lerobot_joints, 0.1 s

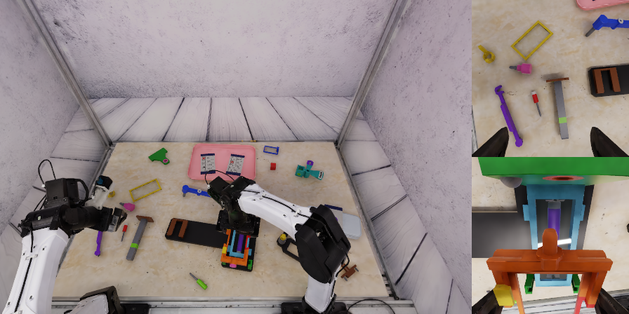R joints 47 102 80 -70 0 56, 227 -75 106, 1 -2 -100, -17 -98 2, 81. L joints 16 58 55 -58 16 26, 250 324 195, 55 -15 -82, -26 -97 0, 77. Camera -133 -67 892, 66 0 -75, 0 -100 0
{"right_j1.pos": 46.6, "right_j2.pos": 101.6, "right_j3.pos": 80.4, "right_j4.pos": -70.4, "right_j5.pos": 0.1, "right_j6.pos": 55.7, "right_grip.pos": 91, "left_j1.pos": 16.2, "left_j2.pos": 57.8, "left_j3.pos": 55.3, "left_j4.pos": -57.8, "left_j5.pos": 16.5, "left_j6.pos": 25.9, "left_grip.pos": 86}

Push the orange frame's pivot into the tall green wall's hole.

{"right_j1.pos": 45.5, "right_j2.pos": 100.6, "right_j3.pos": 78.9, "right_j4.pos": -68.8, "right_j5.pos": 0.4, "right_j6.pos": 54.4, "right_grip.pos": 46, "left_j1.pos": 16.2, "left_j2.pos": 57.8, "left_j3.pos": 55.3, "left_j4.pos": -57.8, "left_j5.pos": 16.5, "left_j6.pos": 25.9, "left_grip.pos": 86}
